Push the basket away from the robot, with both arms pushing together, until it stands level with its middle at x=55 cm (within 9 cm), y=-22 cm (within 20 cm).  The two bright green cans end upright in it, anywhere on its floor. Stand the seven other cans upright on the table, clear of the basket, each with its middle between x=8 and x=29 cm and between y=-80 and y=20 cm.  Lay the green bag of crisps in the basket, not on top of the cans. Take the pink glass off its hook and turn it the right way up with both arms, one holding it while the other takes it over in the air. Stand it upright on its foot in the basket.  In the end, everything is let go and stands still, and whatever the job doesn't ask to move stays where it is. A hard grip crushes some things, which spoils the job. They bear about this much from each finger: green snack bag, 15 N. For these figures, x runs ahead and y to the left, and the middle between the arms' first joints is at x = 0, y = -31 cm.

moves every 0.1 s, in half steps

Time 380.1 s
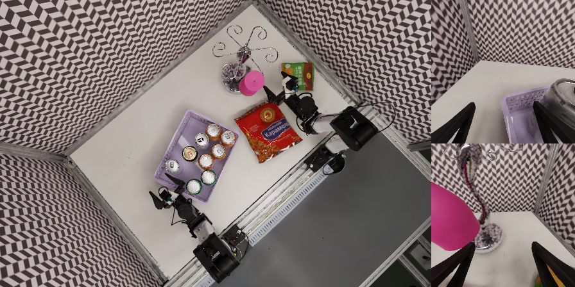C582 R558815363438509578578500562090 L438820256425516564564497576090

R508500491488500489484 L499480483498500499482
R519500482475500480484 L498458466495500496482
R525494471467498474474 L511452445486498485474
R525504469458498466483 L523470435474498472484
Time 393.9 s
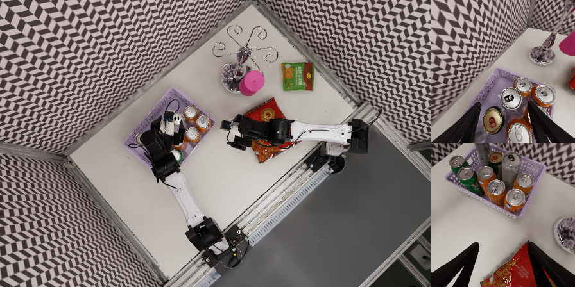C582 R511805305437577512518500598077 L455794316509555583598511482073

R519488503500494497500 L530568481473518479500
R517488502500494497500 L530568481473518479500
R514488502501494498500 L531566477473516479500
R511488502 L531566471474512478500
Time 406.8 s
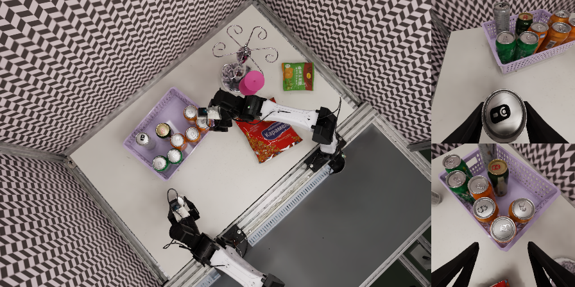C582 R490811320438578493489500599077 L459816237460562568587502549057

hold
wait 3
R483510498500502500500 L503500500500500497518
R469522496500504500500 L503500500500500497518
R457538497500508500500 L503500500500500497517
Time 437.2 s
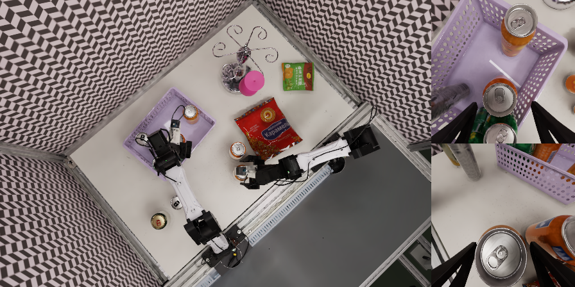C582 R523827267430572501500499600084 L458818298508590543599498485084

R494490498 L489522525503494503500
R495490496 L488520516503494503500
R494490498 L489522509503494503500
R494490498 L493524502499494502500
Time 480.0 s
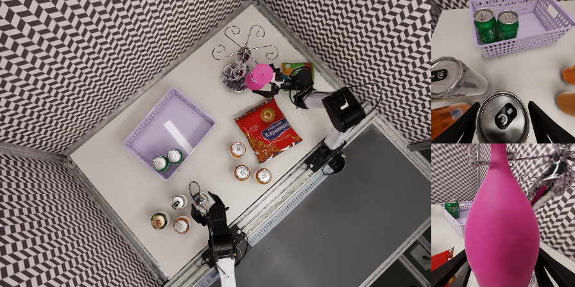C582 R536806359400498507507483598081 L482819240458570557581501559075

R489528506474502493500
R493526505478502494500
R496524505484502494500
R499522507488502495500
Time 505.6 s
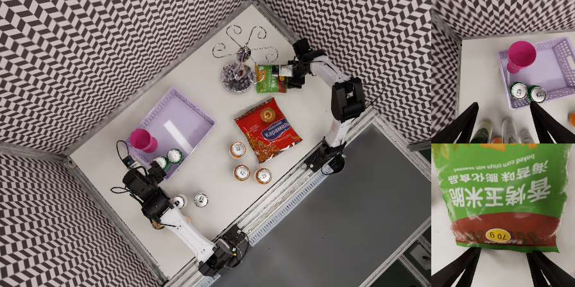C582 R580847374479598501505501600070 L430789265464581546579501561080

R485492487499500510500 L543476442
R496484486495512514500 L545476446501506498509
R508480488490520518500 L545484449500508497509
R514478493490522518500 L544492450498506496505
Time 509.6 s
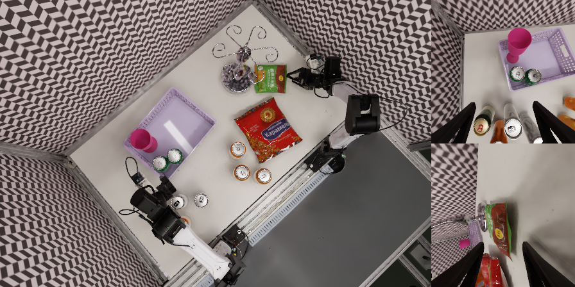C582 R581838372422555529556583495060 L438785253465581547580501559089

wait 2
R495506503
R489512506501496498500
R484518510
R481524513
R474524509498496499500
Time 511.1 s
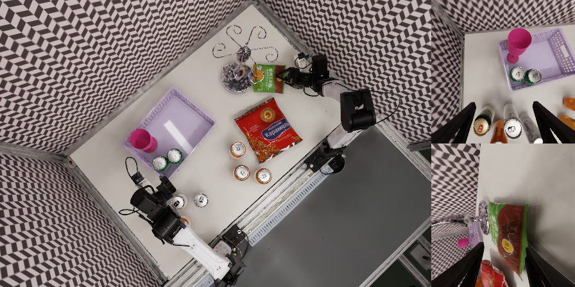C582 R569839373420554526555583499060 L438785253465581547580501559089

R467514513498506496500
R464510514498506499500
R461506514
R461498514500506503490
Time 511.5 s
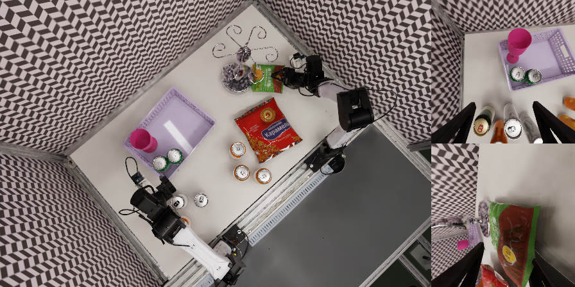C582 R564840373420554526556583497058 L438785253465581547580501559089

R461490514500504506490
R460482512502504510494
R457478513501504511500
R467484511502502510489
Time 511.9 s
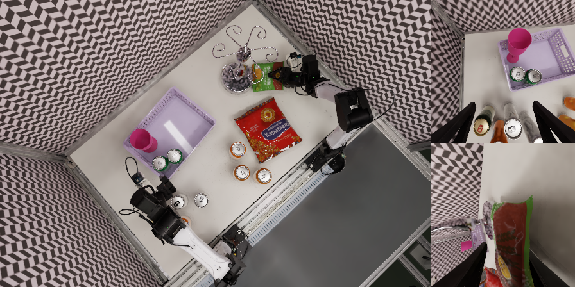C582 R560838374419552527553585497051 L438785253465581547580501559089

R477490511502502507490
R487496512502502504494
R489500509
R489502509
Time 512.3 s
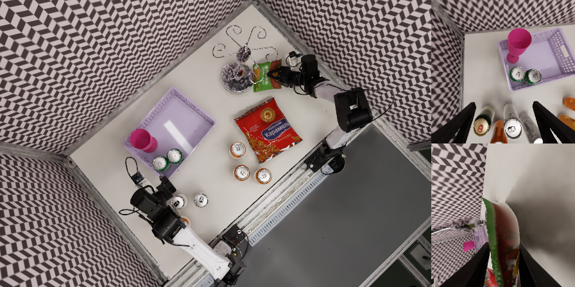C582 R558836374418550528551586497040 L438785253465581547580501559089

R489502506
R490502505500500500494
R495502503500500500494
R497502503
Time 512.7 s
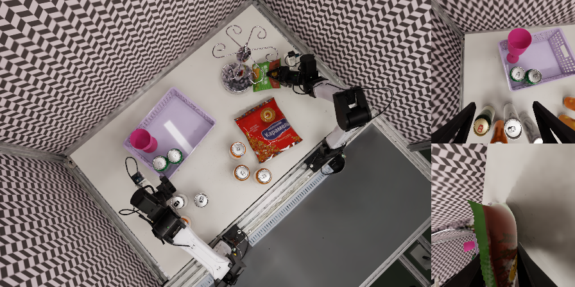C582 R557837375418550527551586497035 L438785253465581547580501559089

hold
hold
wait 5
R502500501500502500495
R502500501500500500495
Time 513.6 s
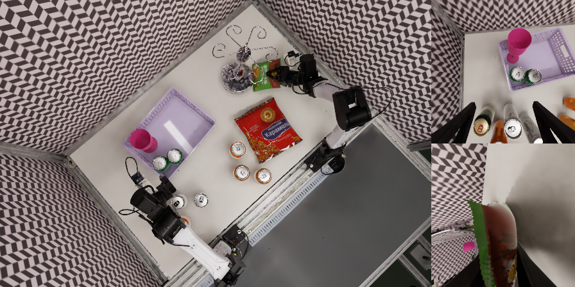C582 R557837375418550528551586496033 L438785253465581547580501559089

hold
hold
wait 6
R521484497
R541470499
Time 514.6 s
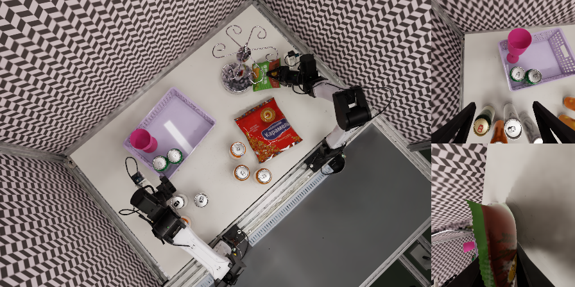C582 R558837375418550527551586496032 L438785253465581547580501559089

R563456495
R579446492
R576442487
R572448478500492500500
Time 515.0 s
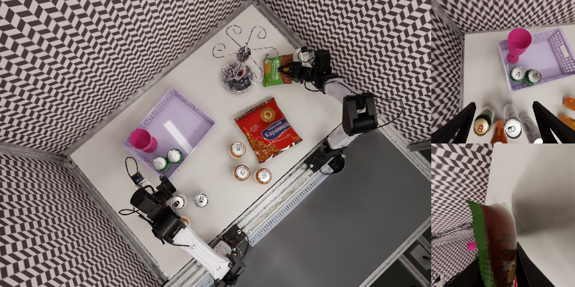C582 R570829378419549531551586496032 L438785253465581547580501559089

R572454470498490499500
R574454464496490499500
R550466464497490500500
R526462440496490502500
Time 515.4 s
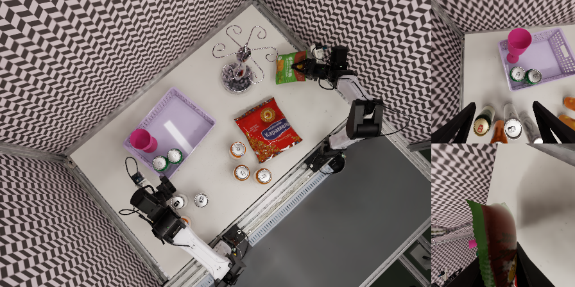C582 R582823378420550532552585497032 L438785253465581547580501559089

R509462414496490502500
R504456402495492503500
R485470396493494502500
R469490396490496502500
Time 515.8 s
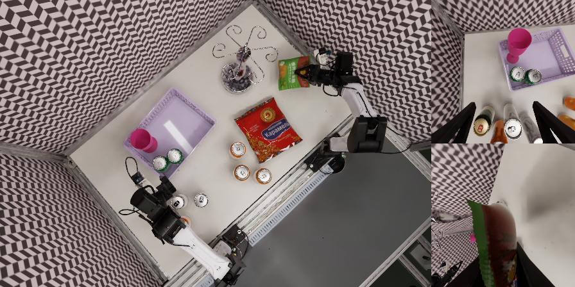C582 R582815367419549531553585502032 L438785253465581547580501559089

R454504395487498502500
R464508423486502501500
R468504437490506499500
R467504441493508499500
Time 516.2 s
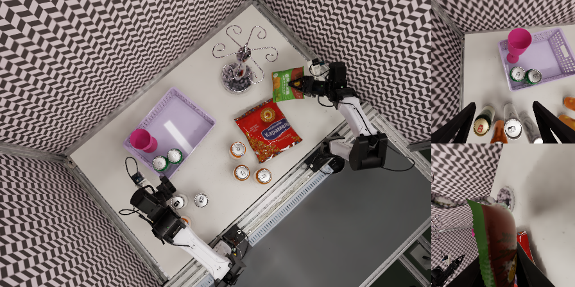C582 R575814356418549527552586501032 L438785253465581547580501559089

R458506426493508499500
R470506444493508499500
R473504452494512498500
R469508451494514498500
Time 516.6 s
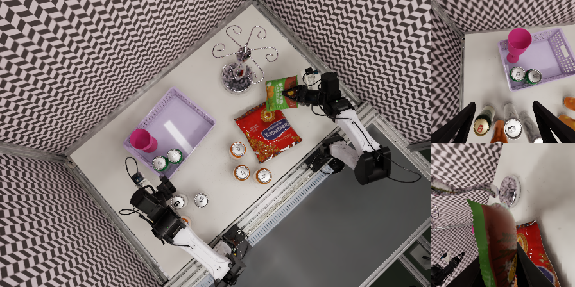C582 R567813345418550526552585501032 L438785253465581547580501559089

R456510435494512498500
R473508455496512499500
R472506468496516499500
R467508471495518496500
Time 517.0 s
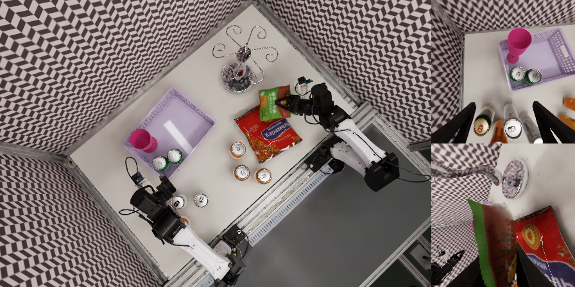C582 R559812335418551525553585501032 L438785253465581547580501559089

R450506454497516497500
R467504471498516499500
R467504487500522500500
R460502491500524500500
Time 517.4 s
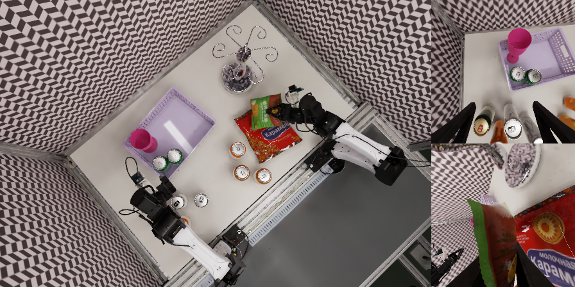C582 R552812327418552523554584500032 L438785253465581547580501559089

R441500480501520498500
R457494491502518501500
R451478510505522504500
R440468514506522508500
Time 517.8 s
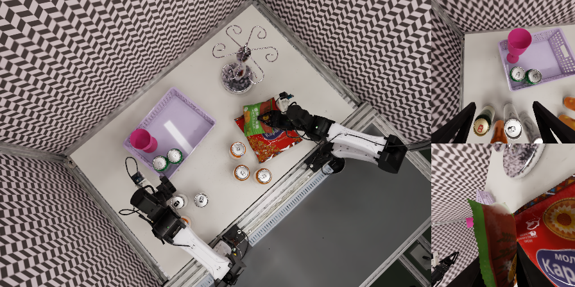C582 R542815321421556524558582498032 L438785253465581547580501559089

R421468502506518508500
R441472504506514508500
R441470509506516508500
R435470510506516508500
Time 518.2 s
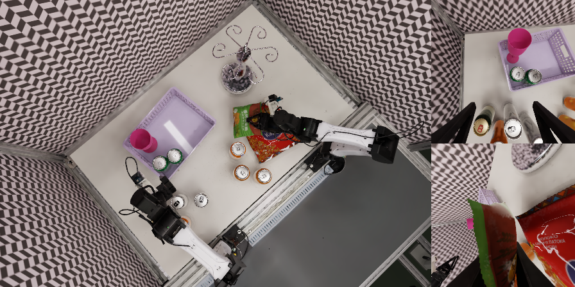C582 R531813318422557526558581498032 L438785253465581547580501559089

R418470502506514508500
R439476502503512508500
R442476508503510508500
R437478508505508507500
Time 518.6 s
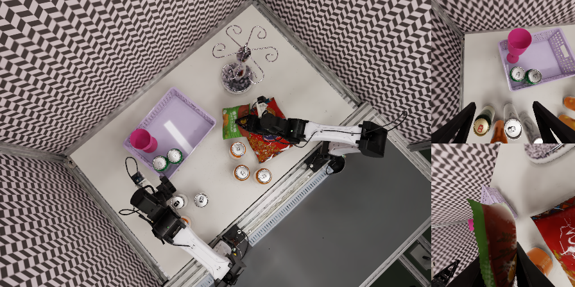C582 R519812317421556526558582497032 L438785253465581547580501559089

R418478502503504505500
R438482501503504505500
R439484505503500505500
R435486507503496505500
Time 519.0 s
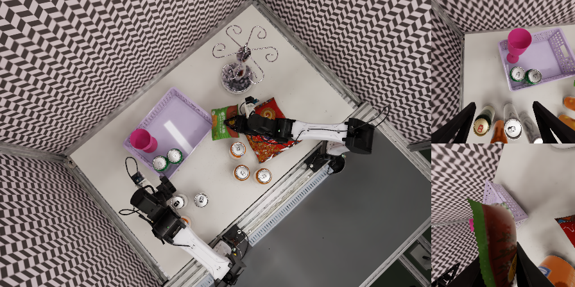C582 R508811316421556524557582499032 L438785253465581547580501559089

R417490504505490504500
R438490501505490504500
R439492500505484504500
R433494500505480504500
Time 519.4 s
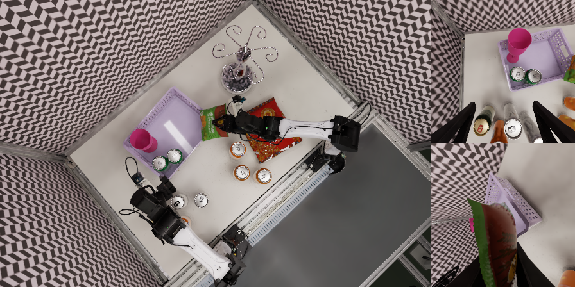C582 R496812316419555519557582502032 L438785253465581547580501559089

R414496501505474504500
R438500501504480501500
R441502504504478501500
R438502504503474500500
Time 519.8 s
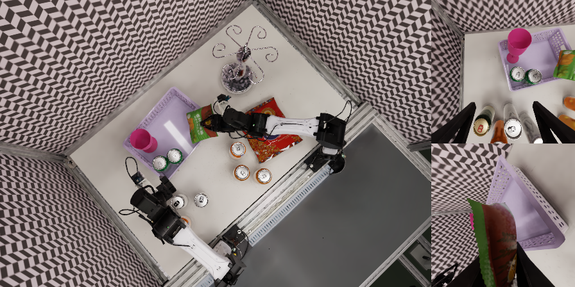C582 R484812315416554509555583509032 L438785253465581547580501559089

R420506506503470500500
R445510505503476497500
R451518502502474494500
R446520498502472494500
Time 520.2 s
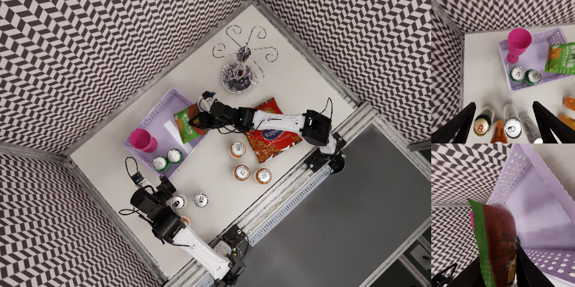C582 R474813316415553500553584515032 L438785253465581547580501559089

R425518503503468497500
R449520503503476497500
R462542498501478493500
R463556497501480493500
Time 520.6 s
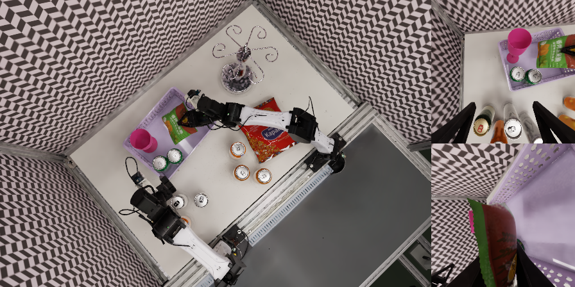C582 R461816317416553488549584523032 L438785253465581547580501559089

R449564498501478496500
R467554501502484494500
R487558502501490493500
R499552502501496496500
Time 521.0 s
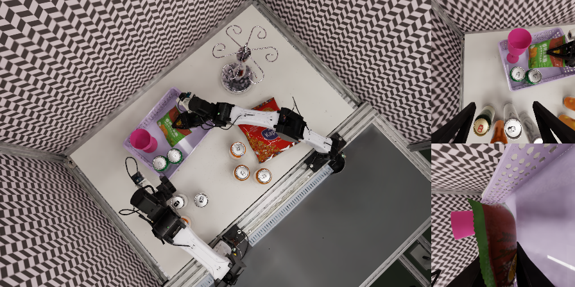C582 R455825316418555481549583526032 L438785253465581547580501559089

R496544505
R493546505
R495546506
R499542504
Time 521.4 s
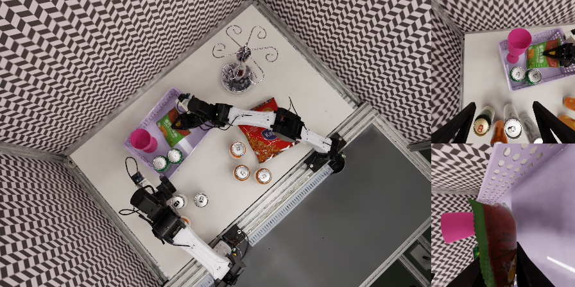C582 R454830316418554481549583527032 L438785253465581547580501559089

R502540504
R503538503
R503538503
R506540502
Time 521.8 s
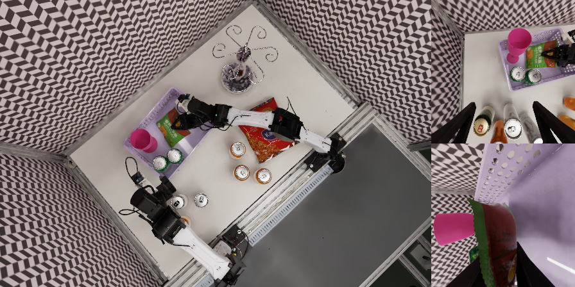C582 R453832316418554481548583527032 L438785253465581547580501559089

R506542502
R506540502
R506534502
R506528502
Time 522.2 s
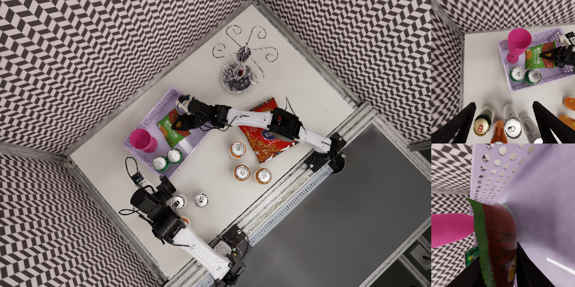C582 R453835316418554481548583527032 L438785253465581547580501559089

R507524501
R506522502
R506524502
R507524504
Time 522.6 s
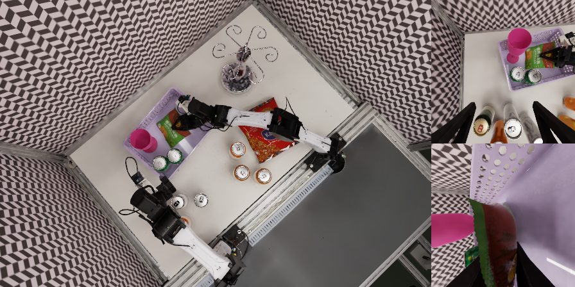C582 R453835316418553481548584527032 L438785253465581547580501559089

R507522501
R506518502
R506516502
R506514502
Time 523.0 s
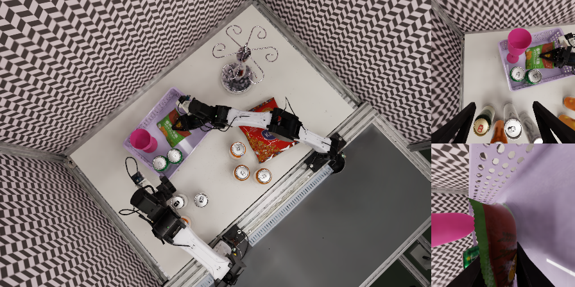C582 R454836316417553481547584528032 L438785253465581547580501559089

R506514502
R506514502
R506512502
R504512501
R504510501
R504510501
R503510500
R504510498
R504508498
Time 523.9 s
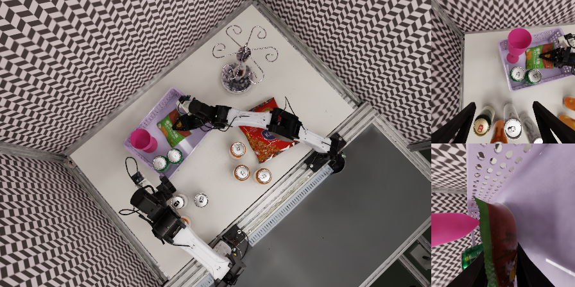C582 R454836316418553481548583528031 L438785253465581547580501559089

R504506498
R504506498
R503504500
R503504500
R503504500
hold
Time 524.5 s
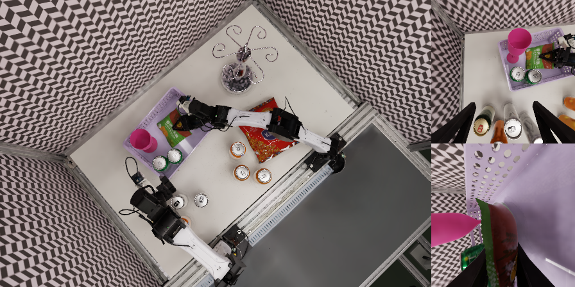C582 R454837316418554481548583528031 L438785253465581547580501559089

R501504498498500499513
R501502498498500499513
R497496500500500500507
R493486502
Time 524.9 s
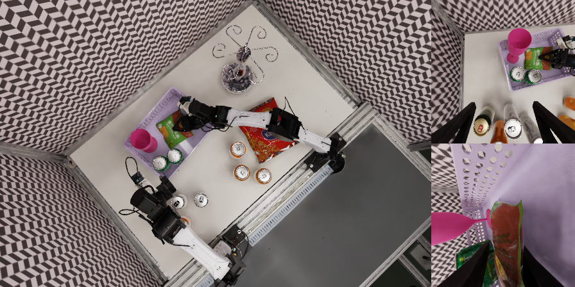C582 R455839316419556481550582528043 L438785253465581547580501559089

R493486502
R493486502
R497480503507502492507
R503476505514500481507
R511472509522500469500
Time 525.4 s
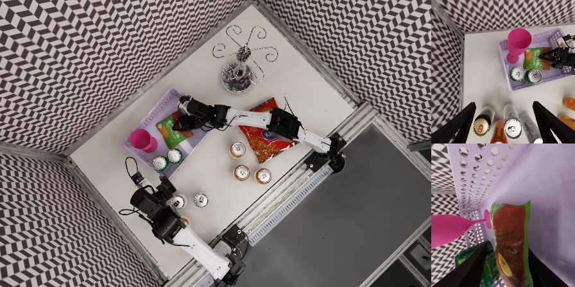C582 R455838317423562482556578528050 L438785253465581547580501559089

R518468510528498466500
R532464512529496461508
R544466507529496459508
R540438500522494472505
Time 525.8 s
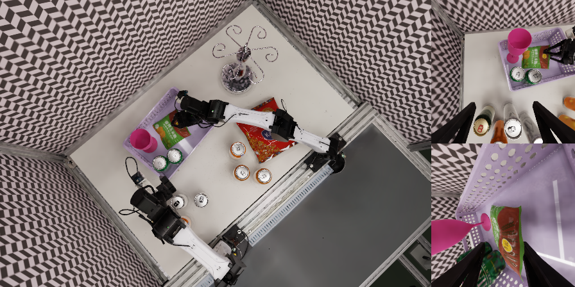C582 R457831321433574491568565535057 L438785253465581547580501559089

R532412494516494485500
R535388488515490498500
R537376485519486503500
R561390479525478496511
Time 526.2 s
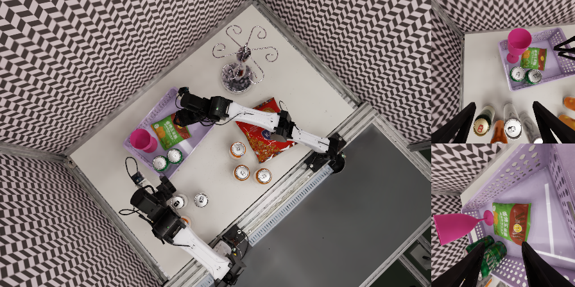C582 R462820321438578493570559540060 L438785253465581547580501559089

R576370477534470495512
R578366475535466499518
R572376476536466502512
R561404479530470502506
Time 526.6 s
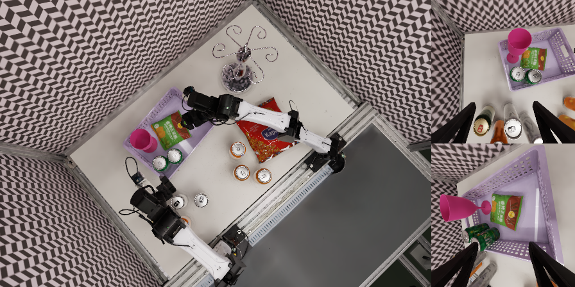C582 R473808319443582495567549555080 L438785253465581547580501559089

R544432483526474501500
R533448487521478503509
R528452487520482504509
R526446486517484507505
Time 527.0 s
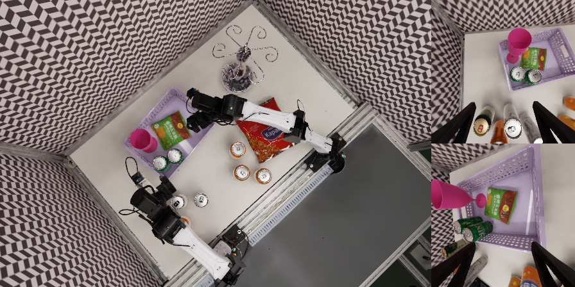C582 R479808318449586496565542563089 L438785253465581547580501559089

R520430486518484513500
R516424488517484517500
R512426489517486517500
R509430489517486517500
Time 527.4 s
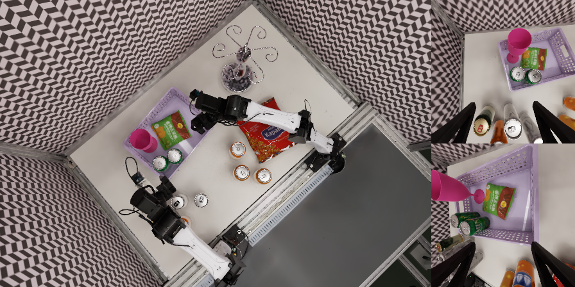C582 R482805317450586497562539568089 L438785253465581547580501559089

R504434490514488518500
R499440492512490516500
R495442490511492518500
R494442492510492516500
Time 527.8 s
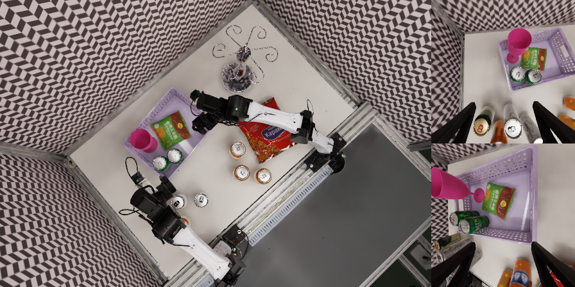C582 R483805317450587497561538570089 L438785253465581547580501559089

R494442492510494516500
R494440492508494518500
R494442492507494517500
R495454496505496512500
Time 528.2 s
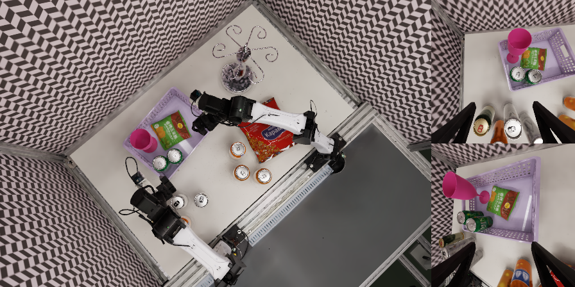C582 R483800316446584498558539572089 L438785253465581547580501559089

R497482500503498505500
R496504502
R497510500
R497510500
R497510500
R497510500
R497510500
R497510500
R497510500
R497510500
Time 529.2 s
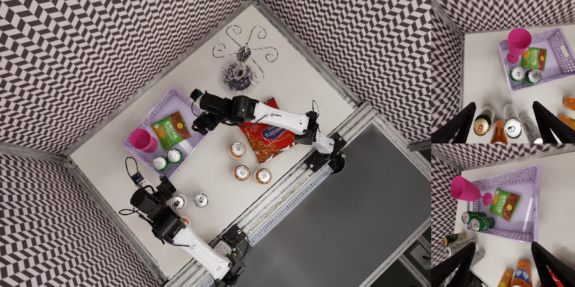C582 R482796316443582499555539573089 L438785253465581547580501559089

R500510500
R500508500
R502506501
R502506501
